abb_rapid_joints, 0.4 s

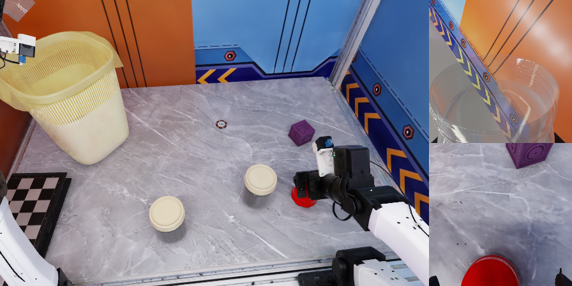R joints 2 48 22 -22 0 -1, 251 -298 81, 68 2 -73, 3 -100 0, 93. L joints 24 118 104 55 51 115, 537 394 467, 74 -53 41, 67 59 -45, 73. Camera -108 13 714, 62 -7 -78, -11 -99 1
T_ROB_R: MoveAbsJ [1.8,47.8,21.8,-21.7,-0.4,-0.8], vmax, fine, tool0;
T_ROB_R: g_MoveTo 92.7;
T_ROB_L: MoveAbsJ [24.0,117.9,103.7,55.5,51.1,115.5], vmax, fine, tool0;
T_ROB_L: g_MoveTo 72.8;

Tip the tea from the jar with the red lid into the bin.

T_ROB_R: MoveAbsJ [1.6,43.5,27.7,-35.3,-0.7,-0.9], vmax, fine, tool0;
T_ROB_R: g_MoveTo 93.4;
T_ROB_L: MoveAbsJ [24.3,117.9,102.7,54.1,50.2,116.2], vmax, fine, tool0;
T_ROB_L: g_MoveTo 32.6;
